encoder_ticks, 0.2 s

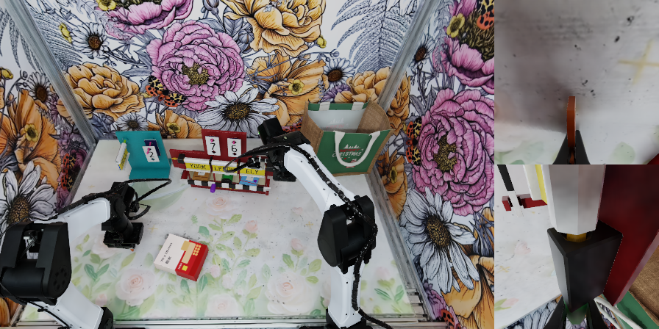R joints 21 114 107 -63 26 -63, 446 -202 180, 46 -29 -84, 86 -11 50, 17. L joints -1 95 54 -49 -1 -2, 266 299 17, 0 1 -100, 1 -100 -1, 4. Camera -135 -58 885, 65 -1 -76, -1 -100 1
2290,3340,3271,1327,2342,1334,17,2032,3134,2662,1496,2038,2021,4

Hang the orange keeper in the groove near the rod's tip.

2292,3339,3269,1334,2333,1334,4,2031,3114,2679,1461,2037,2021,0
